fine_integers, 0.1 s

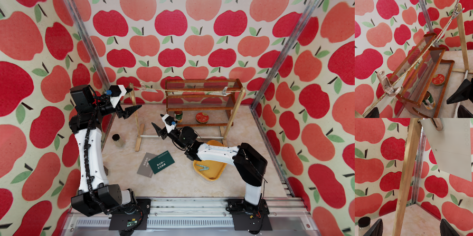R 336 164 308, 62 76 21, 76 -65 10, 62. L 334 251 460, 58 -81 -10, -77 -51 -39, 79. Camera -122 69 882, 64 0 -77, 0 -100 1
33647,16388,30828,-14681,-7951,-19154,6178,33357,25149,46050,16382,-13039,18227,7925

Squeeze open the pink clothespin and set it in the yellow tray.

33647,16388,30828,-14681,-7951,-19154,6300,33388,25178,46141,16369,-13074,18274,8006
